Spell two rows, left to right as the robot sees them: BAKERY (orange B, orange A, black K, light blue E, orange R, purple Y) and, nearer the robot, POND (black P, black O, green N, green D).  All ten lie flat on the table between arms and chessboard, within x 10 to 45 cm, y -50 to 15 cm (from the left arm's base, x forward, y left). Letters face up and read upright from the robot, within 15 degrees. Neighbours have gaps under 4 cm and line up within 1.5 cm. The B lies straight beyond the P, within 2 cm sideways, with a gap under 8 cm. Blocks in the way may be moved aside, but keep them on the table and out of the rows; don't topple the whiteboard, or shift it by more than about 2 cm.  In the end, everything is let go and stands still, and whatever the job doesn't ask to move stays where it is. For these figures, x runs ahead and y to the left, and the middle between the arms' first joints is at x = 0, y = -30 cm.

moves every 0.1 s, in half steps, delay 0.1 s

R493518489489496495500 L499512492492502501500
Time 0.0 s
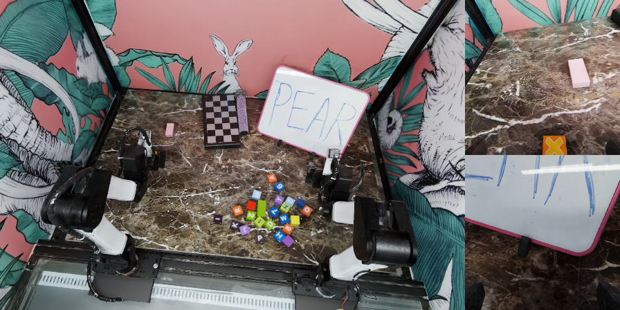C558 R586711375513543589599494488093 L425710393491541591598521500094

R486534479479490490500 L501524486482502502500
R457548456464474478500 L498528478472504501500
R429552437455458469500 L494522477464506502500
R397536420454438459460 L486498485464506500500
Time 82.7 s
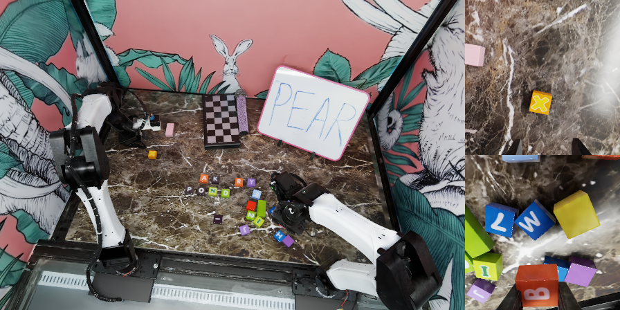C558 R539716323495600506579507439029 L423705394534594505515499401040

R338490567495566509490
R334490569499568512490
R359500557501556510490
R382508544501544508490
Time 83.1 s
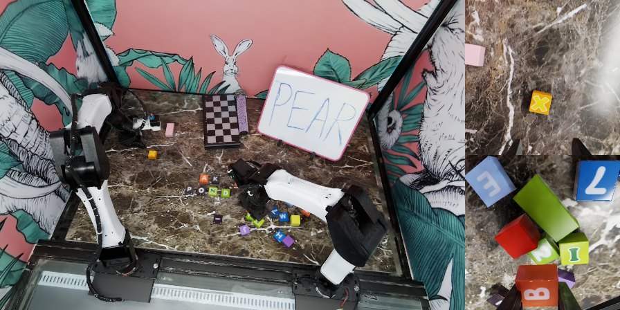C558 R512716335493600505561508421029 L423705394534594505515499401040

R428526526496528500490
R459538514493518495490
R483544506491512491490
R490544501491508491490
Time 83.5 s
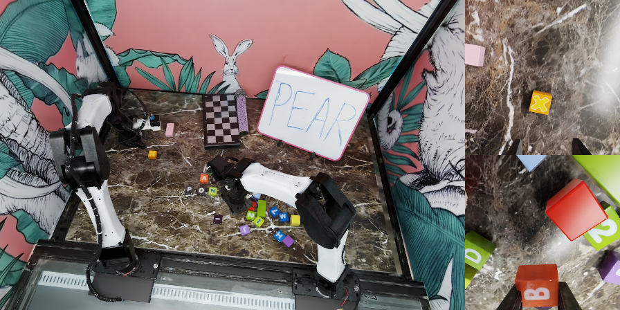C558 R503722338496600503552504415029 L423705394534594505515499401040

R492536501493504493490
R494528499495502494490
R492516501
R492508501
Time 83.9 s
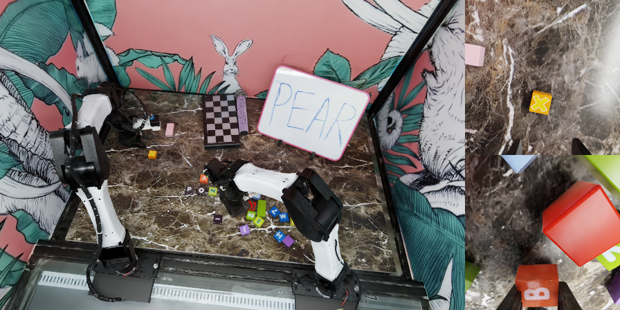C558 R504727338500600499551499414029 L423705394534594505515499401040

R490502503
R490500503
R490500501
R490500501
R492500501
R496502500
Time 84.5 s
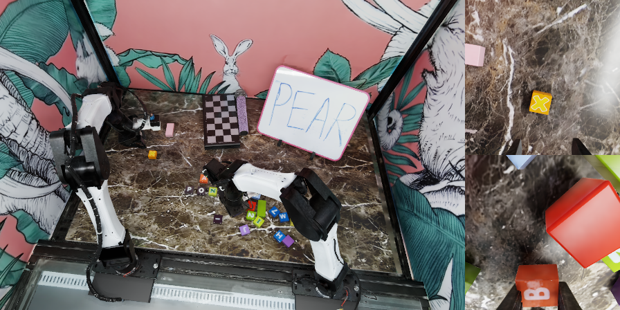C558 R503727338500600499551500414029 L423705394534594505515499401040

hold
hold
hold
hold
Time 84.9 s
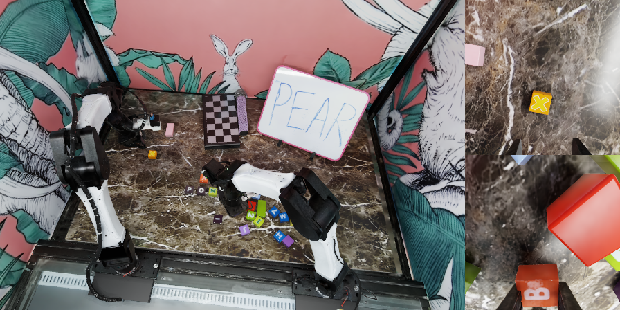C558 R503727338500600499551500414029 L423705394534594505515499401040

R500494500500500500514
R500486500502500500514
R500474500502500502513
R502464498504500504500
R504456496505492506500
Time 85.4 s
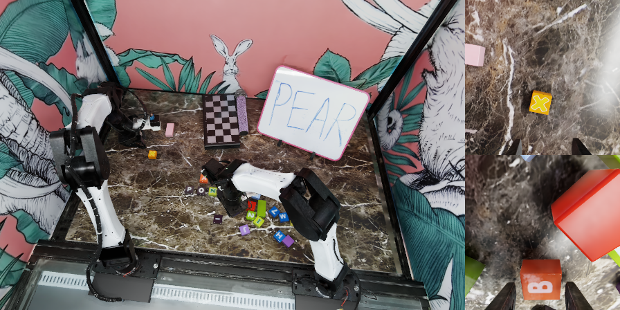C558 R502727339499600500551500414041 L423705394534594505515499401040

R502446496505484508500
R500450496505456510500
R499462494503428510500
R499474494503400512500
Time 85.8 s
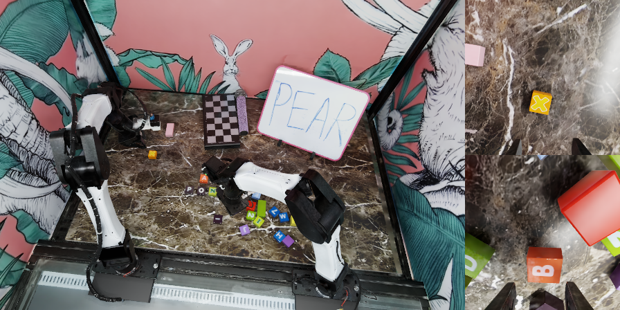C558 R501722339496600501562504422041 L423705394534594505515499401040

R502478496503380514500
R504480498508366517500
R506482499510360519500
R508484501514358521500
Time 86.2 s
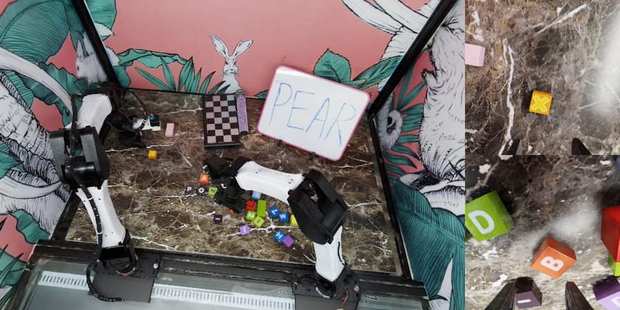C558 R501722338490599497594509468041 L423705394534594505515499401040

R504484502516356522500
R502482502521354526500
R500482502523354528500
R500480502525354530500
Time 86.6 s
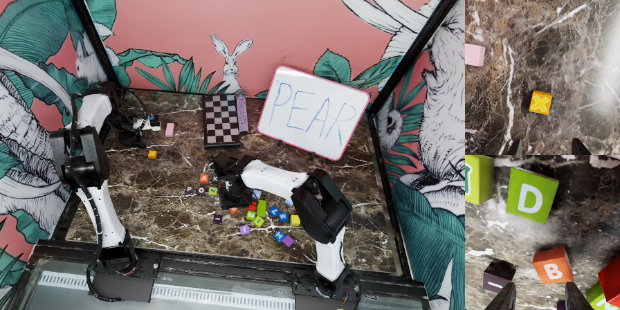C558 R502722338485599494593517534041 L423705394534594505515499401040

R500480502527354531500
R500482502532356533500
R498482500534356535500
R496482500536358537500
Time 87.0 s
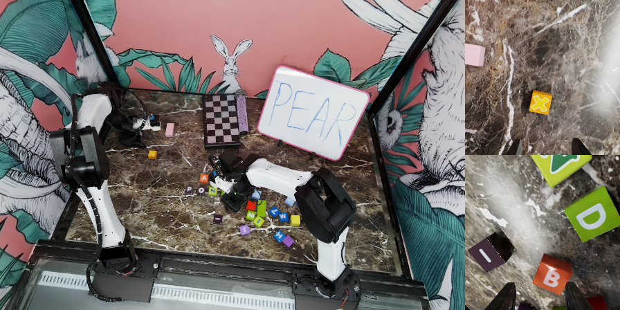C558 R502722338478597491549519585041 L423705394534594505515499401040

R494480501538358538500
R498482500538366538500
R500484498538374536500
R502484498531400531500
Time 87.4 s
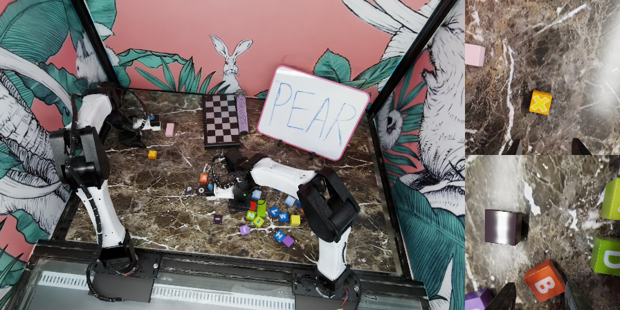C558 R503722339471595488486508599041 L423705394534594505515499401040

R502486498523422526500
R502484496514450521500
R502484496510470515500
R501486494505484514500
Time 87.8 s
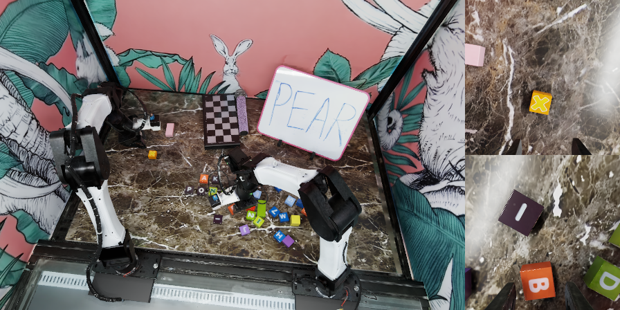C558 R503723339468594487458498591041 L423705394534594505515499401040

R501486494501490512500
R501484494501494510500
R501482494501496510500
R502484496501498508500
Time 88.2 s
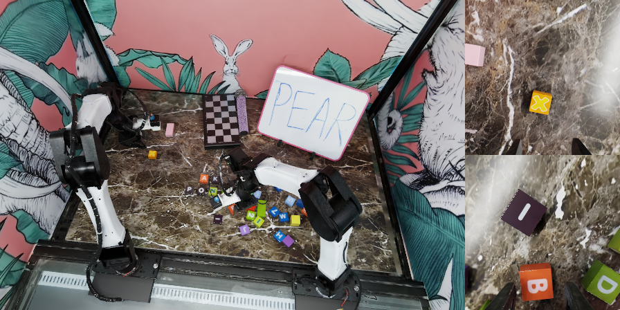C558 R503722339466593488455495589041 L423705394534594505515499401040

R500490496
hold
R502504496
R502504498
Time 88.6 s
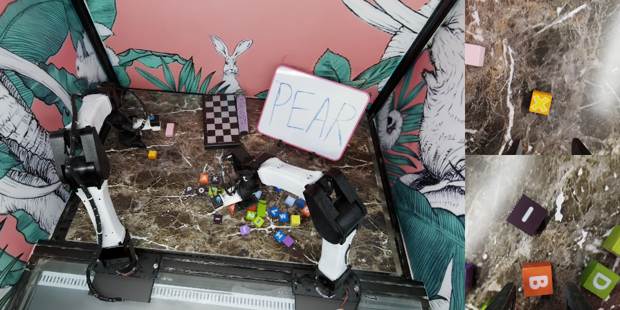C558 R503720339463592487454494589041 L423705394534594505515499401040

hold
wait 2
R502502502502492500500
R506502501504484500500
R504510502502484500500
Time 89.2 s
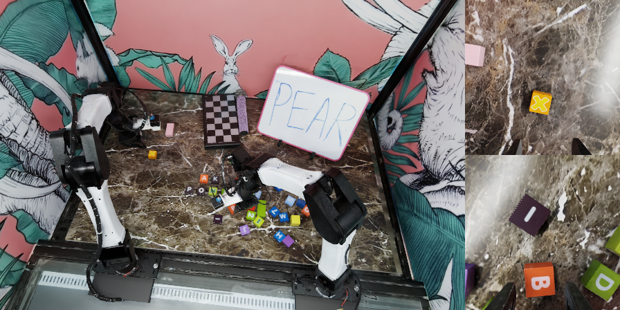C558 R503721339463592487452493587041 L423705394534594505515499401040

R502518504500490498500
R502528502495494494500
R500538500491496493500
R500538502491498493500
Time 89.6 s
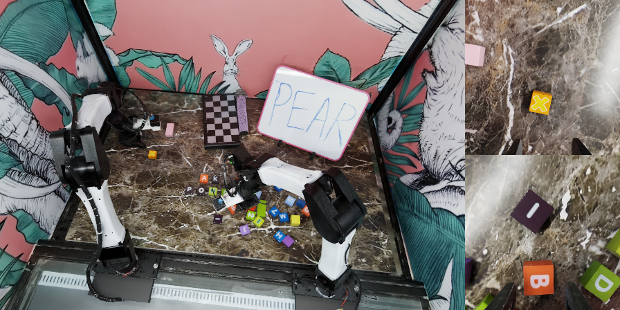C558 R504723338465592485448494585041 L423705394534594505515499401040

R498532504493498493500
R495520507
R495514509
R497510506
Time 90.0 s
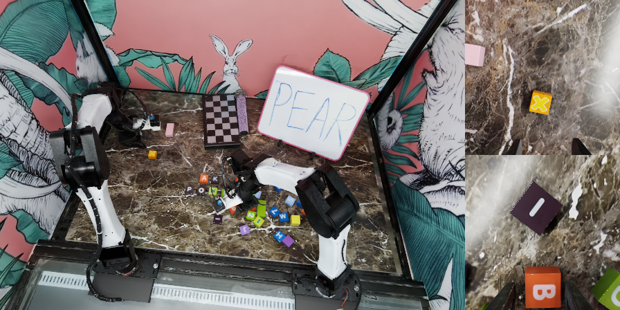C558 R504726338467593483448497585041 L423705394534594505515499401040

R496510504
R496510504
R496510504
R498508502498500498460
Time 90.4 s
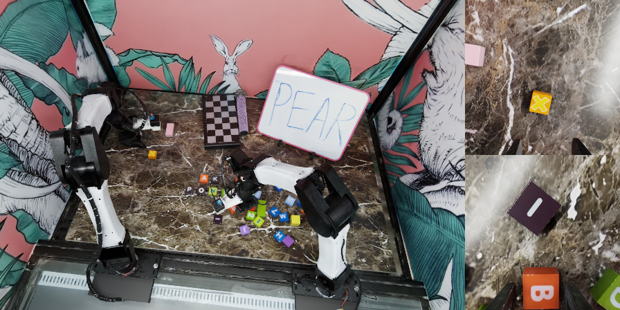C558 R503726339467593483448497585041 L423705394534594505515499401040

R500506500498500498460
R502502500498500498472
R502502498498500498472
R502502498498500498472
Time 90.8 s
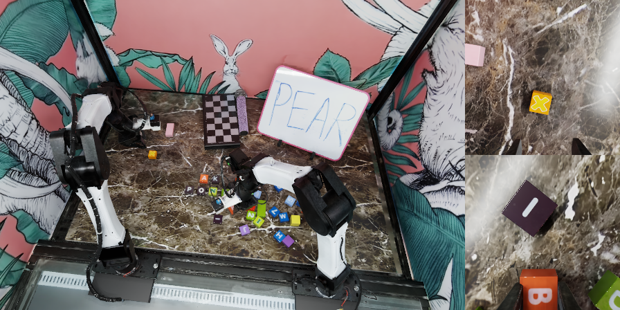C558 R503727339467593482448498585028 L423705394534594505515499401040

R502494498500500500490
R502486498
R502468498504500504490
R502450498507500505490
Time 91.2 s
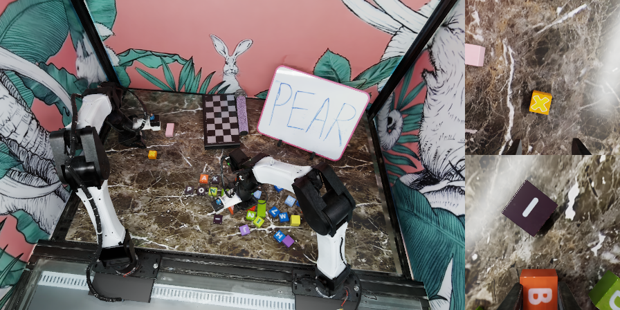C558 R503727339468593482448499585028 L423705394534594505515499401040

R500432500511500509490
R500420502513502511490
R497428506511512507490
R493442509504522502490
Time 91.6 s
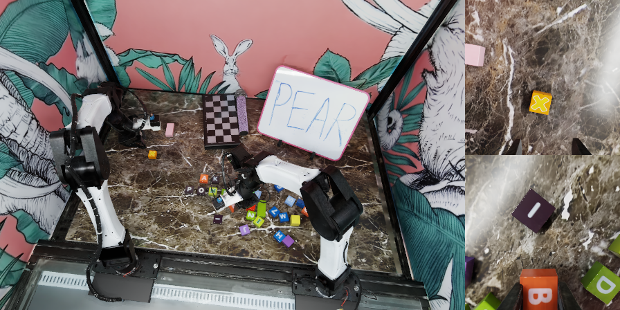C558 R503719339465592486448493585028 L423705394534594505515499401040

R465462534495540494490
R439474557491556489490
R400486585491568489490
R383504593489576489490
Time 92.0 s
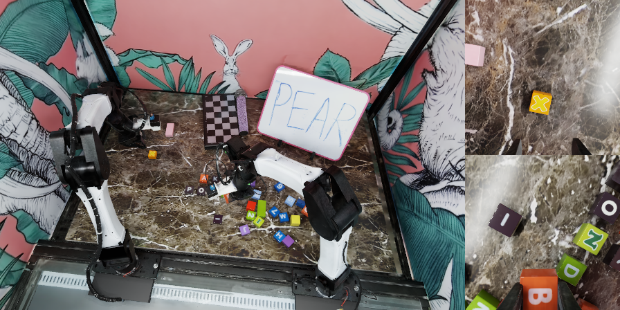C558 R494713348463593491466495594028 L423705394534594505515499401040

R375508597491576495490
R372502600494574501490
R388502588499558506490
R403506572503544508490
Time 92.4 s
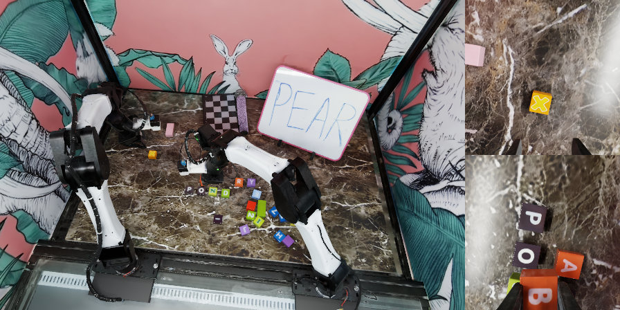C558 R472715365462592501497498600028 L423705394534594505515499401040

R444524540498528502490
R468538521498518498490
R487546507495512494490
R492546503495508494490
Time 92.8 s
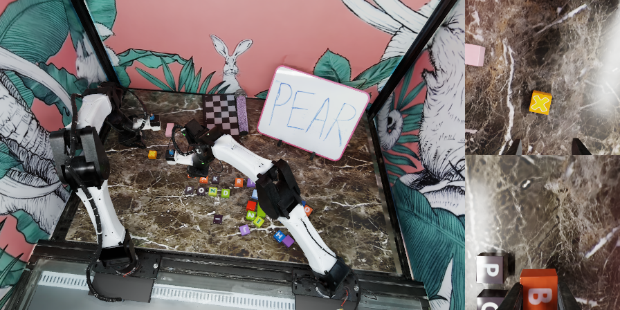C558 R466721370462592503507500600028 L423705394534594505515499401040

R490534503498506496490
R490524503
R488512505
R488504505
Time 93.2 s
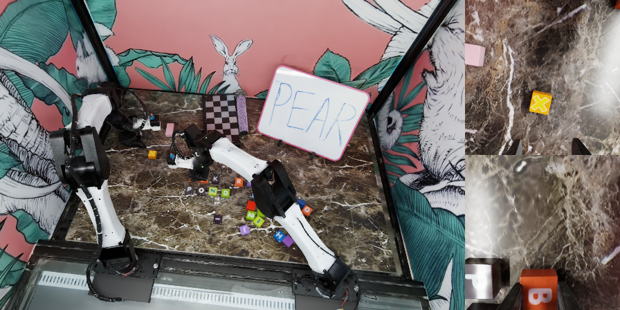C558 R466726370465593500508503600028 L423705394534594505515499401040

R488500505
R488500505
R488500505
R488500505
R488500505
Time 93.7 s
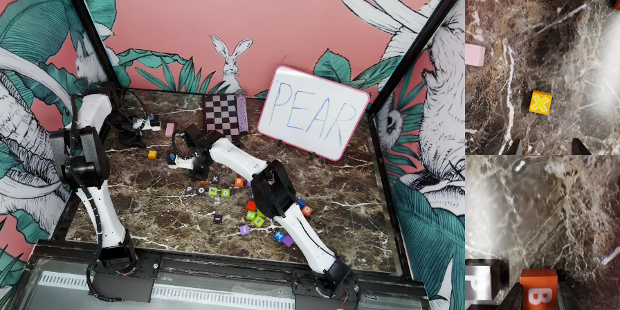C558 R466726370464593501509502600028 L423705394534594505515499401040

R492502503
R496502502
hold
R502504500
